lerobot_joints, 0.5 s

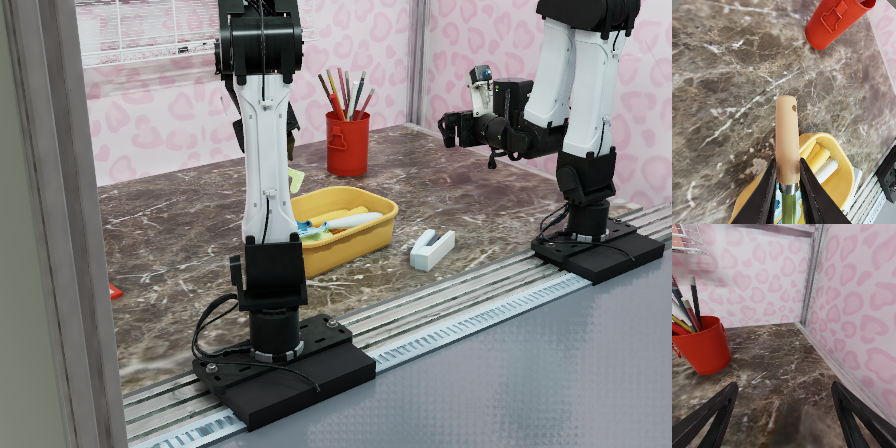R joints -2 91 9 74 15 0, 348 -360 129, 95 -29 -13, -28 -96 4, 97. L joints -26 100 73 -33 20 -9, 357 66 135, 27 -52 -81, -43 -82 37, 21. Camera -725 739 562, 74 -54 -40, -59 -81 1
{"right_j1.pos": -1.7, "right_j2.pos": 90.9, "right_j3.pos": 9.0, "right_j4.pos": 74.4, "right_j5.pos": 14.9, "right_j6.pos": -0.5, "right_grip.pos": 100, "left_j1.pos": -26.2, "left_j2.pos": 99.9, "left_j3.pos": 73.0, "left_j4.pos": -33.1, "left_j5.pos": 19.8, "left_j6.pos": -9.1, "left_grip.pos": 21}

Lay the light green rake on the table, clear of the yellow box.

{"right_j1.pos": -1.7, "right_j2.pos": 90.9, "right_j3.pos": 9.0, "right_j4.pos": 74.4, "right_j5.pos": 14.9, "right_j6.pos": -0.5, "right_grip.pos": 100, "left_j1.pos": -24.8, "left_j2.pos": 109.3, "left_j3.pos": 78.9, "left_j4.pos": -22.3, "left_j5.pos": 9.3, "left_j6.pos": -33.8, "left_grip.pos": 0}
